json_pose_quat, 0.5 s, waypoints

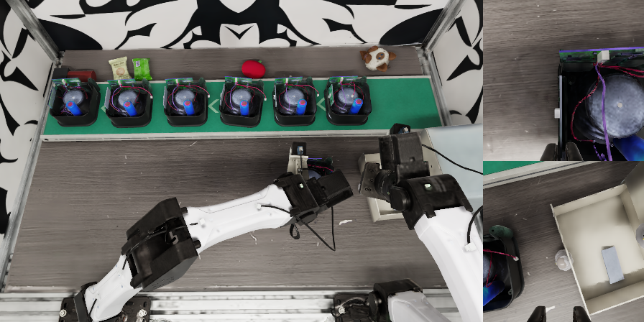R 258 -300 155, 45 -12 -88, -24 -97 0, 17. L 275 -126 65, 53 -2 -85, -7 -100 -1, 5. Camera -17 -20 881, 41 2 -91, -1 -100 -2
{"right": {"position": [0.258, -0.300, 0.155], "rotation": [0.032, 0.963, -0.119, 0.239], "gripper": 0.017}, "left": {"position": [0.275, -0.126, 0.065], "rotation": [0.003, 0.961, -0.033, 0.275], "gripper": 0.005}}

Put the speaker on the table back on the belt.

{"right": {"position": [0.259, -0.298, 0.154], "rotation": [0.031, 0.963, -0.118, 0.239]}, "left": {"position": [0.273, -0.122, 0.076], "rotation": [0.007, 0.961, -0.028, 0.274], "gripper": 0.017}}
